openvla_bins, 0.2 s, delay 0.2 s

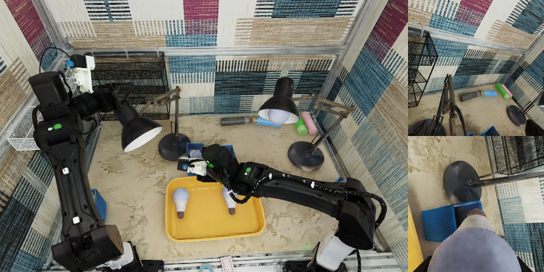R -10 80 807, -45 -21 87, 18 -97 -14, 64. L -233 -134 652, 56 -53 64, 77 5 -63, 80. Camera 886, 0 -65 -76

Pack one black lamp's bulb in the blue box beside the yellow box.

140 128 134 113 138 137 148 149 118 127 143 122 137 237
